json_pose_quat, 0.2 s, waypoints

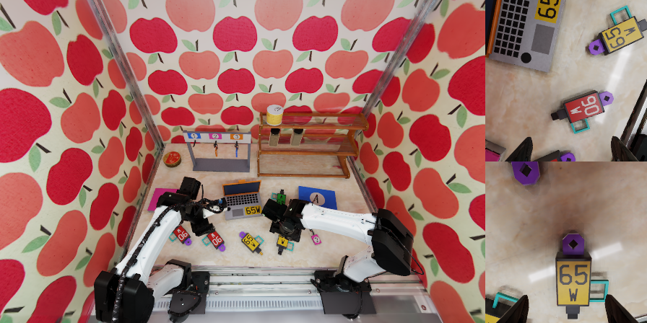R 171 -98 71, 17 -6 -98, -37 -93 0, 70. L 188 206 141, 14 -36 -92, -94 -35 0, 70. Camera -131 77 889, 64 0 -77, -1 -100 0
{"right": {"position": [0.171, -0.098, 0.071], "rotation": [0.015, 0.978, -0.187, 0.090], "gripper": 0.070}, "left": {"position": [0.188, 0.206, 0.141], "rotation": [0.111, 0.807, -0.557, 0.161], "gripper": 0.070}}

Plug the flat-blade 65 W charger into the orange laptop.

{"right": {"position": [0.165, -0.102, 0.071], "rotation": [0.013, 0.978, -0.189, 0.084]}, "left": {"position": [0.187, 0.205, 0.142], "rotation": [0.111, 0.806, -0.560, 0.155]}}
